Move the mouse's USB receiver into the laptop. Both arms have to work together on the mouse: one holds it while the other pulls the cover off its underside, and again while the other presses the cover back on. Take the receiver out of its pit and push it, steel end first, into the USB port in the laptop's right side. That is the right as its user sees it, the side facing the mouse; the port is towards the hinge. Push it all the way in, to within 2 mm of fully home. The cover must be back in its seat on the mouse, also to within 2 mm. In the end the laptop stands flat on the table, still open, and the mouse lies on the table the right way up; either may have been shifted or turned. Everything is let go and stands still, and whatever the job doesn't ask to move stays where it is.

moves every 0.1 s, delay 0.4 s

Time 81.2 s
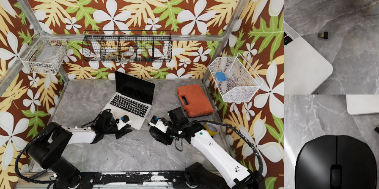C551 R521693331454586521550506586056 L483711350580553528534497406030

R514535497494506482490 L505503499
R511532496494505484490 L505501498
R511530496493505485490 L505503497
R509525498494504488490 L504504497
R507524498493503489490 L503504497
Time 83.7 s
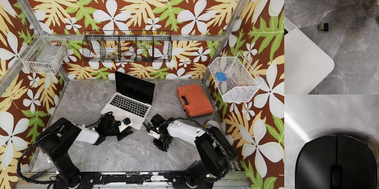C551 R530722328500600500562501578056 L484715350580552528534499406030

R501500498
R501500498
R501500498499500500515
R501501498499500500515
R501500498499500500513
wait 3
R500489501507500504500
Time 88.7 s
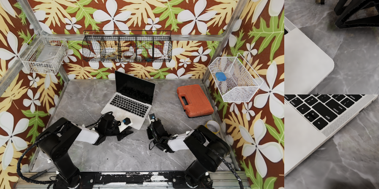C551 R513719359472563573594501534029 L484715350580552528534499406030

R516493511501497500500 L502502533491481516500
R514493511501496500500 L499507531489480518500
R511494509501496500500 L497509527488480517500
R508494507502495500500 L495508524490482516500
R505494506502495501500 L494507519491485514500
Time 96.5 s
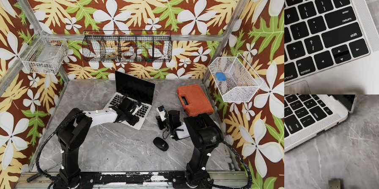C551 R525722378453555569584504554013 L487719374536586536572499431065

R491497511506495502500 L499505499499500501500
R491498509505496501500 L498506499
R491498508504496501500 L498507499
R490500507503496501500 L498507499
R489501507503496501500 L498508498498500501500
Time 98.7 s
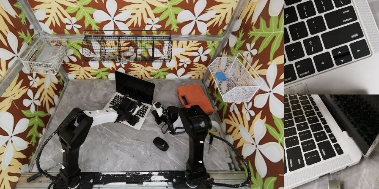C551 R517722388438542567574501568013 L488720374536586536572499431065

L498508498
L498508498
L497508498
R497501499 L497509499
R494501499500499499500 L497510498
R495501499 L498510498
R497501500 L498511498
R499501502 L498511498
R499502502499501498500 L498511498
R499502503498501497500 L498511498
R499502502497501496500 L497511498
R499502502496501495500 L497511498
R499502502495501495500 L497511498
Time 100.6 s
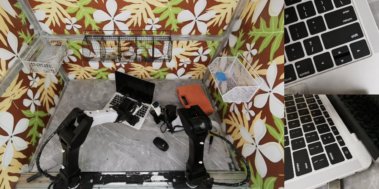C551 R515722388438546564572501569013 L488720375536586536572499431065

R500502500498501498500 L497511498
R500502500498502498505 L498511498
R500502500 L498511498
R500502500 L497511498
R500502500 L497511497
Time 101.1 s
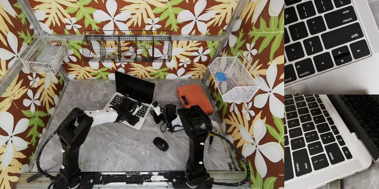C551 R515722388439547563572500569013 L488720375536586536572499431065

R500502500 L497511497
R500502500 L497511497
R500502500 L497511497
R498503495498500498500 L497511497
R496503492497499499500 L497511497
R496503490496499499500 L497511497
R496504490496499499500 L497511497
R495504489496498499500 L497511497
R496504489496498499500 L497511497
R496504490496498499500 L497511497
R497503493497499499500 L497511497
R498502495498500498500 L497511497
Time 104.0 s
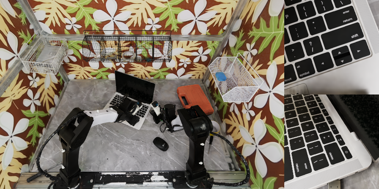C551 R515722388440549564573499568012 L488720375536586536572499431065

R498502494499498501500 L497511497
R497503491498497501500 L497511497
R497504490497497501500 L497511497
R497504489497497501500 L497511497
R496505488497497501500 L497511498
R496505488497497501500 L497511497
R497504489497497501500 L497511497
R498503492498498501500 L497511497
R499502494 L497511498
R500501497500499501500 L497511497
R500501498 L497511497
R500501498 L497511497
R500501498 L497511497
R500501498 L497511497
R500501498 L497511497
R500501498 L497511497
R500501498 L497511497
R500501498 L497511497
R500501498 L497511497
R500501498 L497511497
R500501498 L497511497
L497511497
L497511497
L497511497
R499501498497492499500 L497511497
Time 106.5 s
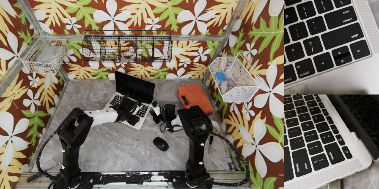C551 R515722388441549564573499568013 L488720375536586536572499431065

R498501497495485497500 L497511497
R497499499494479495500 L497511497
R496498501494476493500 L497511497
R497497503496478491500 L497511497
R497497504497480490500 L497511497
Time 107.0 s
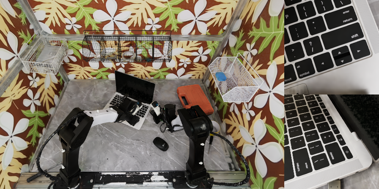C551 R515722388438549562571500571013 L488720375536586536572499431065

R497496505499483491500 L497511497
R498497504500489494500 L497511498
R499497503501494496500 L497511497
R499497503501497497500 L497511497
R499497503 L497511497
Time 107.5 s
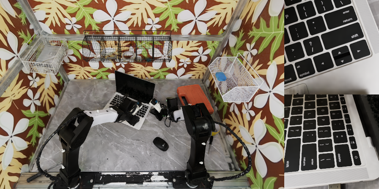C551 R514721389428558539548501587013 L488720375536586536572499431065

R499497503 L497511497
R499497503 L497511497
R499497503 L497511497
R499497503 L497511497
R499497503 L497511497
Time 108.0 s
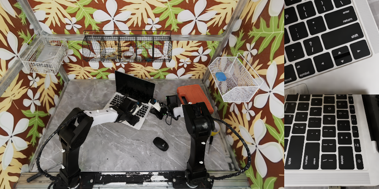C551 R514721389428560536544499590013 L488720375536586536572499431065

R499497503 L497511497
R499497503 L497511497
R499497503 L497511497
R499497503 L497511497
R502494508504501499500 L497511497
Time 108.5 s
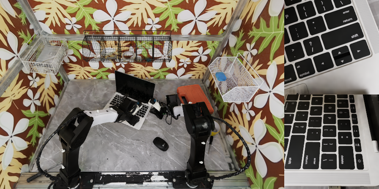C551 R514721389428561535543500590013 L488720375536586536572499431065

R506490513507503498500 L497511497
R505489513507503498500 L497511497
R505489514508503498500 L497511497
R503490512507502499500 L497511497
R502491511506502499500 L497511497
R501493509505501499500 L497511497
R500494507504501499500 L497511497
R500494507504501499500 L497511497
R500494507504501499500 L497511497
R500494507504501499500 L497511497
R500494507504501499500 L497511497
R500494507504501499500 L497511497
R500495507504501499500 L497511497
R501495506504501499500 L497511497
R501495506504501499500 L497511497
R501495506503501500500 L497511497
R501495505503501500500 L497511497
R501495505503501500500 L497511497
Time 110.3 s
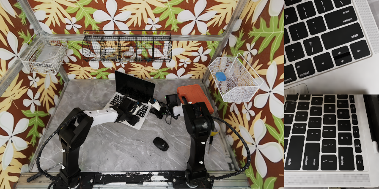C551 R514721389429561535543499590013 L488720375536586536572499431065

R501495505503501500500 L497511497
R501495505503501500500 L497511497
R501495505503501500500 L497511497
R501495505 L497511497
R501495505 L497511497
R501495505 L497511497
R501495505 L497511497
R501496504 L497511497
R501496503 L497511497497500502500
R501496502 L496511496497500502500
R501496500 L496511495497500502500
R500496499 L496511494497500502500
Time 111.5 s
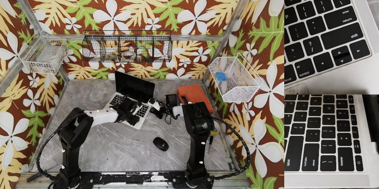C551 R514721390430562536544497590013 L488720375536586537572500431065

R499496499 L496511494497500502500
R498496498 L495511494497500502500
R498496498 L495511494497500502500
R498497498 L495511494497500502500
R498497498 L495511494497500502500
R498497498 L495511494497500502500
R498497499 L495511494497500502500
R495499496497497502500 L495511494497500502500
R493501494496495503500 L495511494497500502500
R492502493495495503500 L495511494497500502500
R490501494495495504500 L496511494497500502500
R489500494495494504500 L496511494497500502500
R489499497496495504500 L495511494497500502500
R490498499498495504500 L495511494497500502500
R492499499498496503500 L495511494497500502500
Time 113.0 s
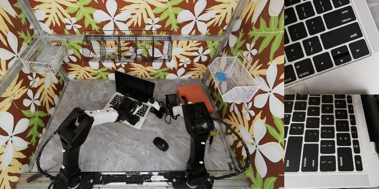C551 R514721390431562537544496590013 L488720375536586537572500431065

R494500500498497503500 L495511494497500502500
R494500500498496503500 L495511494497500502500
R493500500498496503500 L496511494497500502500
R492500499498496503500 L496511494497500502500
R492500499498496503500 L495511494496500502500
R492501498498496503500 L495511494496500502500
R493501498498496503500 L495511493496500502500
R494501498498496503500 L496512493496501502500
R495502497498497502500 L496512492496501502500
R495503497498498501500 L496512491496501502500
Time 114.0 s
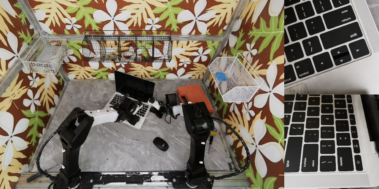C551 R514721391431562537544496590013 L488720376536585538572500431065

R495502496 L496512491495501502500
R495501496 L495512491495501502500
R495501497 L495511491495501502500
R496501497 L496511491495501502500
R496501497 L496511491495501502500
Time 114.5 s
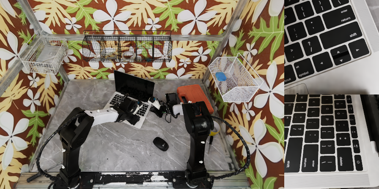C551 R514721392429561535544498590013 L488720376536585538572501431065

R496500497 L496511491496501502500
R496500497 L496511491496501502500
R496500497 L496511491496501502500
R496500497 L495511491496500502500
R496500497 L495511491496500502500
R497500497 L495511491496500502500
R497500497 L495511492496501502500
R497500497 L495511492496501502500
R497500497 L495511492496501502500
R497500497 L496511491496501502500
R497500497 L496511491496501502500
R497500497 L495511491496500502500
R497500497 L495511492496500502500
R497500498 L495511491496500502500
R497500498 L495511492496501502500
R496502493498497501500 L495511493496500502500
R495504490497495502500 L496511494497500502500
R495505488496494502500 L497511494497500502500
R494505487495494503500 L497511496497500502500
R493504486495494503500 L497511498
R493503488496495503500 L498511498
R493503490496496503500 L498511497
R494502493497497503500 L498511497
R495501495498497503500 L498511498
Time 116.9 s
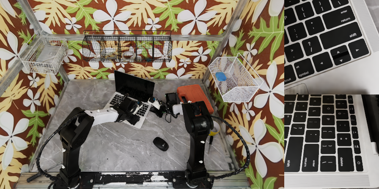C551 R514721392429562535542497591012 L488720376536585538572500431065

R495501495497497503500 L498511497
R495501494497497503500 L498511497
R495501494498497503500 L498511497
R495501494498497503500 L498511498
R495501494498497503500 L498511498
R495501494498497503500 L498511498
R495501494498497503500 L498511497
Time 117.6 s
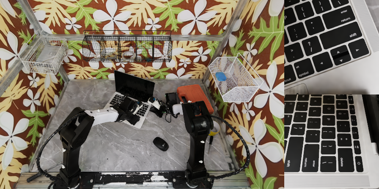C551 R514721392429562534542497591012 L488720376536585538572500431065

R495501494498497503500 L498511497
R495501494498497503500 L498511497
R495501494498497503500 L498511497
R495501494498497503500 L498511497
R495501494498497503500 L498511498
R495501494498497503500 L498511498
R495502491497497503500 L498511497
R495503489495496504500 L498511497
R494503488495496504500 L498511497
R493503488495496504500 L498511498
R493502489496496504500 L498511498
R493501491497496504500 L498511497
R494501493497497503500 L498511497
R495500495498497503500 L498511497
R495500495498497503500 L498511498
R495501495498497503500 L498511497
R495500495498497503500 L498511498
R495500495498497503500 L498511497
R495500495498497503500 L498511498
R495500495498498503500 L498511497
R495500495498498503500 L498511497
R495501494498498503500 L498511497
R495500494498498503500 L498511497
R495500495498498502500 L498511498
R496501495498498502500 L498511498
R496501494498498502500 L498511498
R496501494498498502500 L498511497
R495501493498497503500 L498511497
R494501493497497504500 L498511498
R493500493498497504500 L498511498
R491499493498496504500 L498511497
R491498495499497504500 L498511497
R492498497499497504500 L498511497
R493498497499498503500 L498511498
R495499498499498503500 L498511497
R495499498499498503500 L498511497
R495499498499498503500 L498511497
R495499498499498503500 L498511498
R495499498499498503500 L498511497
R495499498499498502500 L498511497
R495499498499498502500 L498511497
R495499498499498502500 L498511498
R495499498499498502500 L498511498
R495499498 L498511498
R495499497 L498511497
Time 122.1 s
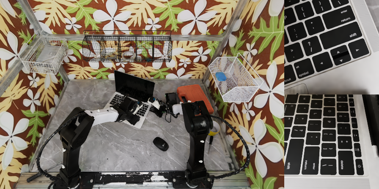C551 R513721392428560534541498591012 L488720376536586538572500431065

R495499497 L498511497
R495499498 L498511497
R495499498 L498511497
R498500499500499501517 L498511497
R501500500500500500517 L498511497
R508500498499501498511 L497498497499500501500
R533512503497510491500 L496487497500500500500
R545518510496516487500 L496487497
R554517508495518485500 L495481494
R560518504493518484500 L494474492
R567517499492518484500 L492468490
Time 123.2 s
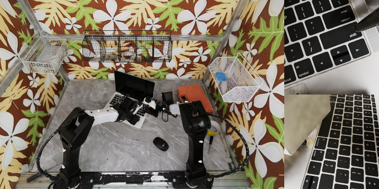C551 R502713387415548523525498597028 L488720376536586538572500431065

R571517496491518483500 L491461490
R562525496490518483500 L495462494503500498500
R551533497489517483500 L499465498504500497500
R544541498488517483500 L500470501504500496500
R542544499487517483500 L500474501504500497500
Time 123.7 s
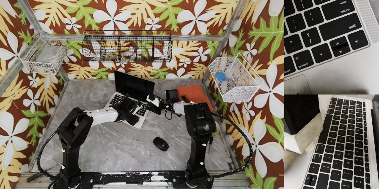C551 R508705388415545526526494596028 L487720374533588535572500431065

R542543501488517483500 L501473502505500496500
R542541502489517483500 L503473502505500496500
R538538504490516484500 L502475503505500496500
R531531507493514484500 L502482502503500497500
R522524508496511486500 L501492501
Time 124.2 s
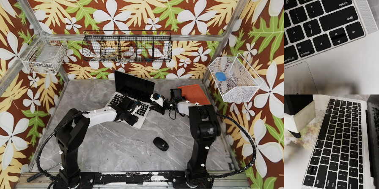C551 R512703386415545526527494596028 L485717372532588534572500431065

R516520508498509487500
R513516508500508489500
R511513508501507491500
R509510507501505493500
R507505508502504495500
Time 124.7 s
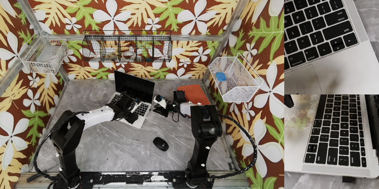C551 R519709385420553528534502594028 L486710373535586538572500431065

R505503507502503496500
R502501505501502498500
R501500504
R500499502
R499498502
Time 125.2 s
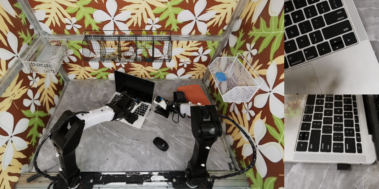C551 R522712386426559531538500592028 L486710373536586537572500431065

R499499501
R499499501
R499498501
R499498501
R499499501
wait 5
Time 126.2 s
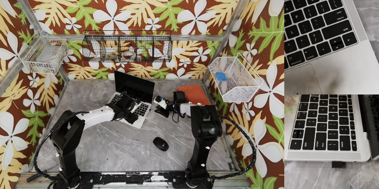C551 R522712387427560533540498592028 L486710373536586537572500431065

hold
hold
hold
hold
hold
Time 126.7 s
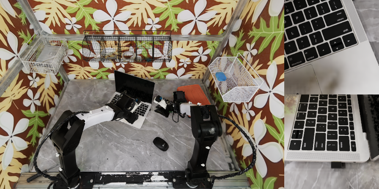C551 R522713387427560533540498592028 L486710373536586537572500431065

hold
hold
hold
hold
hold
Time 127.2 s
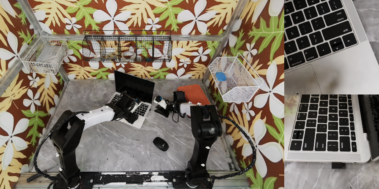C551 R522712387427560533540498592029 L486710373536586537572500431065

hold
hold
hold
hold
hold
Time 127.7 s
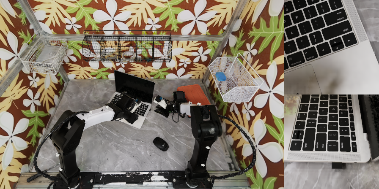C551 R522712387427560533539498592029 L486710373536586537572500431065

done
